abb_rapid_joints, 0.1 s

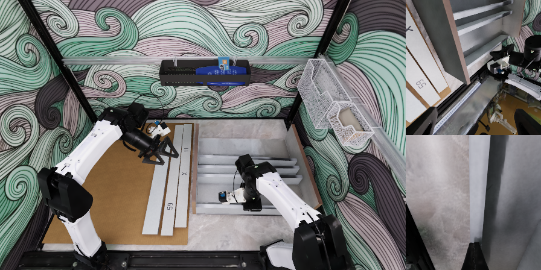R joints 19 75 51 -67 0 -70, 188 -240 99, 0 -1 -100, 100 -1 0, 0. L joints -21 106 108 -84 48 -9, 294 58 266, -18 -73 -66, -19 -64 75, 93. Camera -127 -75 895, 65 1 -76, 0 -100 -1
T_ROB_R: MoveAbsJ [18.8,75.5,51.4,-66.8,0.5,-70.3], vmax, fine, tool0;
T_ROB_R: g_MoveTo 0.0;
T_ROB_L: MoveAbsJ [-21.1,106.5,108.0,-84.2,47.8,-8.7], vmax, fine, tool0;
T_ROB_L: g_MoveTo 92.7;

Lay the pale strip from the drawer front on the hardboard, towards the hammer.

T_ROB_R: MoveAbsJ [18.6,74.4,52.3,-67.9,0.0,-70.3], vmax, fine, tool0;
T_ROB_L: g_MoveTo 93.2;
